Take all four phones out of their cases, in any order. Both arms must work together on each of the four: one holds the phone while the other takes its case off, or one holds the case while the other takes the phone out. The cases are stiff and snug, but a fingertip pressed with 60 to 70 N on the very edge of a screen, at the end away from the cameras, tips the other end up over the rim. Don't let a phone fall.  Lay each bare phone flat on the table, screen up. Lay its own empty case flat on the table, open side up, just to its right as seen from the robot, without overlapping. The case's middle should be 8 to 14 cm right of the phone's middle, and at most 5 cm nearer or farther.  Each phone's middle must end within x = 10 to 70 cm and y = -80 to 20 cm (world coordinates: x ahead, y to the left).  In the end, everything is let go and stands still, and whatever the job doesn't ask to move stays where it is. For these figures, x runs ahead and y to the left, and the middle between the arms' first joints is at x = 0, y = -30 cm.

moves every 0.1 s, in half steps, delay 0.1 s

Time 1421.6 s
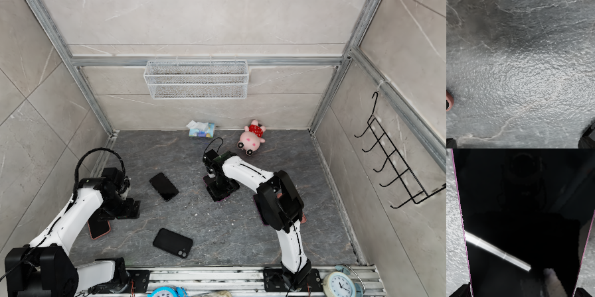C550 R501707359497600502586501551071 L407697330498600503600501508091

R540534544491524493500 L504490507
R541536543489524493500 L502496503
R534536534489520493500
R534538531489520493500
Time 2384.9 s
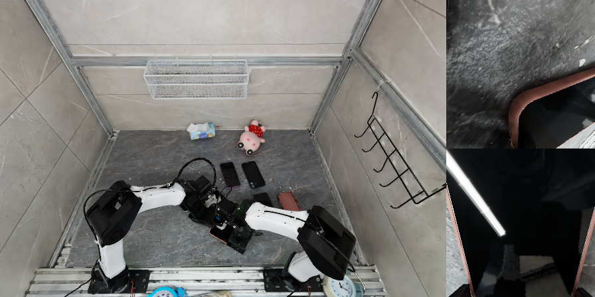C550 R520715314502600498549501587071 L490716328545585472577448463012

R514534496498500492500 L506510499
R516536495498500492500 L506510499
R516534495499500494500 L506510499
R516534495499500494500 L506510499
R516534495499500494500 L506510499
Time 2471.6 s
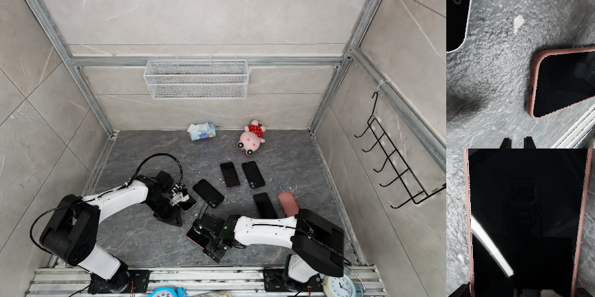C550 R495715310478597511553503584072 L457708326543586474577450462012

R556548481494498471500
R558548480494498471500
R558548480494498471500
R558548480494498471500
R558548480494498471500
R556548481494498471500 L509502499504504511500
R558548480494498471500 L520504498509508520500
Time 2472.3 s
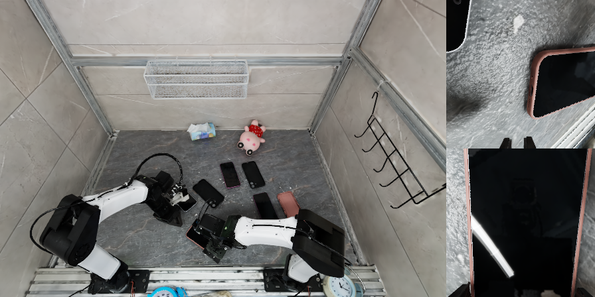C550 R495715310478597511553502584072 L457708326543587474578450462012

R558548480494498471500 L527506498513510527500
R558548480494498471500 L526506505516508528500
R558548480494498471500 L514508513513502522500
R558548480494498471500 L508508514512498521500
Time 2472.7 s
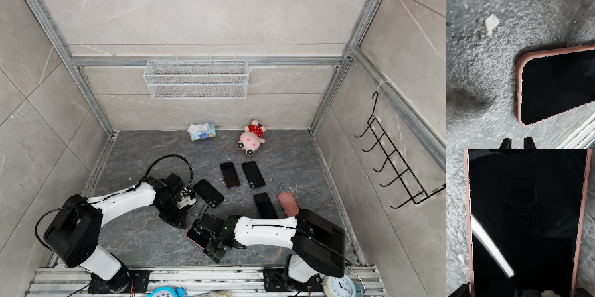C550 R495715310478597511553502584072 L462709324531592476579461452012

R558548480494498471500 L508506514512498521500
R558548480494498471500 L513504511514500520500
R558548480494498471500 L513502511513502518500
R558548480494498471500 L504508511510498513500
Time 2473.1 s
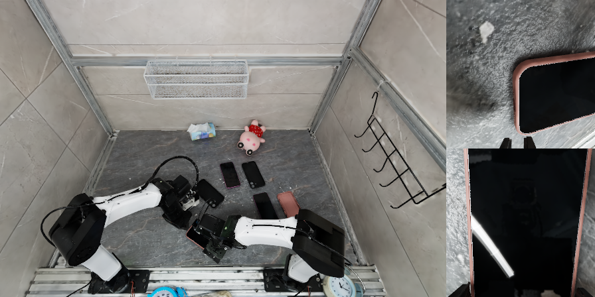C550 R495715310478597511553502584072 L464710324524595479580469450012

R556548481494498471500 L499514514505496509500
R558548480494498471500 L496512514504496507500
R558548480494498471500 L499508510505498504500
R558548480494498471500 L499504510505498504500
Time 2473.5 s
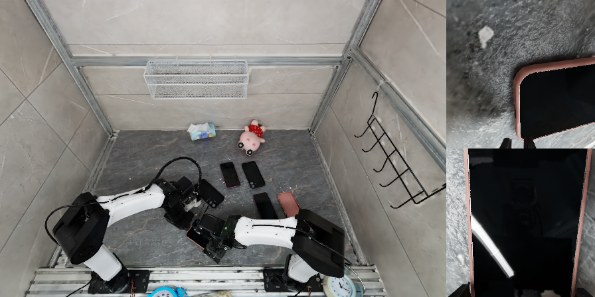C550 R495715310478597511553502584072 L464711324521596481581472449012

R558548480494498471500 L499502510
R558548480494498471500 L501502509
R558548480494498471500 L501502509
R558548480494498471500 L501502506
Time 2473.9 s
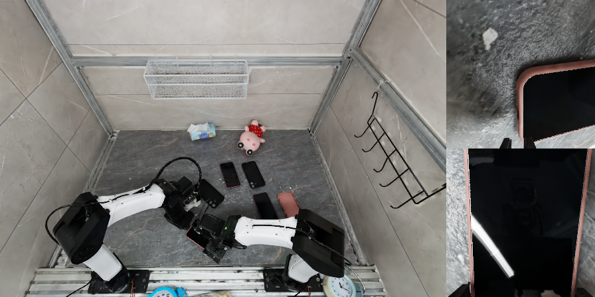C550 R495715310478597511553502584072 L464712325520596482582473449012

R558548480494498471500 L501500506
R558548480494498471500 L502500503
R558548480494498471500
R558548480494498471500 L504498502
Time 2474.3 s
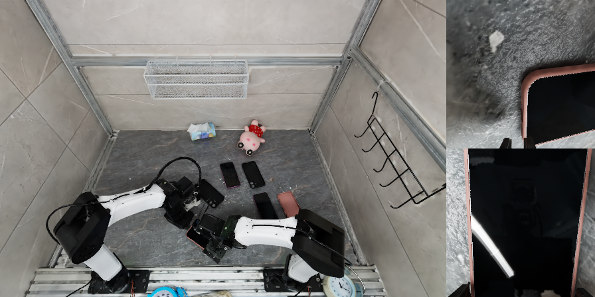C550 R495715310478597511553502584072 L464712325519597483583475450012

R558548480494498471500 L503498501
R558548480494498471500
R556548481494498471500
R558548480494498471500
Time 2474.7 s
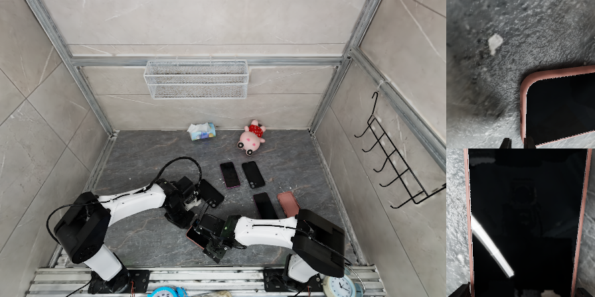C550 R495715310478597511553502584072 L464712325519597483582475449012

R558548480494498471500 L502500499
R558548480494498471500 L503500498
R558548480494498471500 L505500497
R558548480494498471500 L507500496
R558548480494498471500 L505500497
R558548480494498471500
R558548480494498471500
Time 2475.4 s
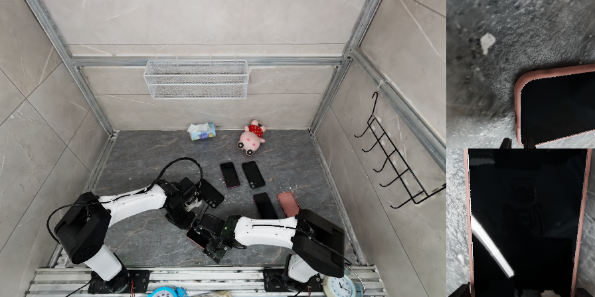C550 R495715310478597511553502584072 L465712325519597483582475449012

R558548480494498471500
R558548480494498471500
R558548480494498471500
R558548480494498471500
R558548480494498471500
R558548480494498471500 L500502500
R558548480494498471500 L500504500
R558548480494498471500 L502506499
R558548480494498471500 L502508499
R558548480494498471500 L499506498
